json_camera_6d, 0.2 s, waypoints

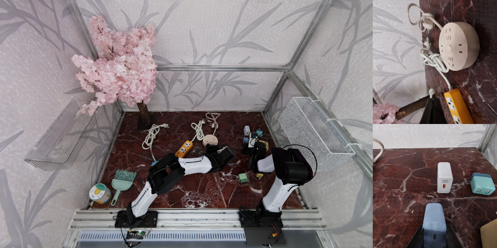R 401 124 999, 8 -42 90, 100 5 -7, 26. L 135 129 911, -9 -43 90, 1 90 43, 0. Camera 890, 0 -64 -77
{"right": {"position": [0.401, 0.124, 0.999], "rotation": [0.020, -0.904, -0.427, 0.996, 0.054, -0.067], "gripper": 0.026}, "left": {"position": [0.135, 0.129, 0.911], "rotation": [0.995, -0.048, 0.082, 0.008, 0.904, 0.428], "gripper": 0.000}}

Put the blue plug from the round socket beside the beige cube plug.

{"right": {"position": [0.402, 0.130, 1.000], "rotation": [0.036, -0.907, -0.420, 0.996, 0.066, -0.057], "gripper": 0.000}, "left": {"position": [0.135, 0.129, 0.911], "rotation": [0.996, -0.049, 0.081, 0.010, 0.904, 0.427], "gripper": 0.000}}
